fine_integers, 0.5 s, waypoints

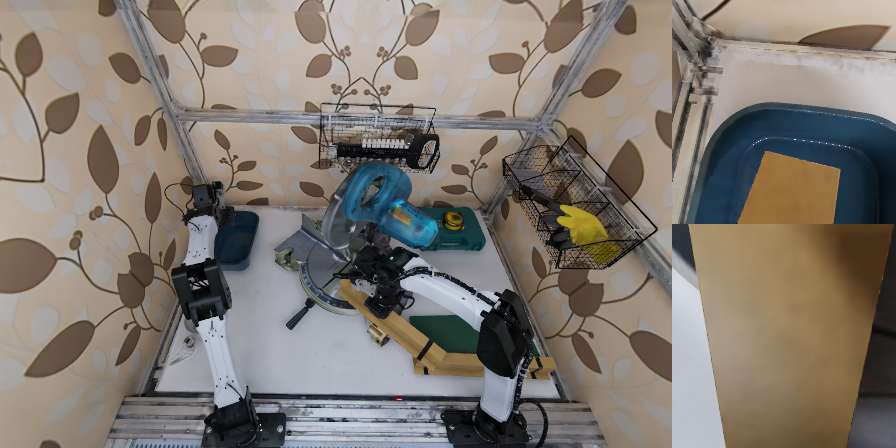R 266 -54 106, 0 -1 -100, 74 -68 1, 30. L 613 464 125, 68 4 -73, 6 -100 0, 26. Camera -92 96 909, 65 -2 -76, -1 -100 2
26608,-5387,10611,28692,12618,-39,2982,61322,46350,12529,-29006,-930,-11384,2590

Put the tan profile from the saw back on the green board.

23551,-9344,12611,27815,14403,-154,900,61822,46343,8529,-29026,-884,-11455,458
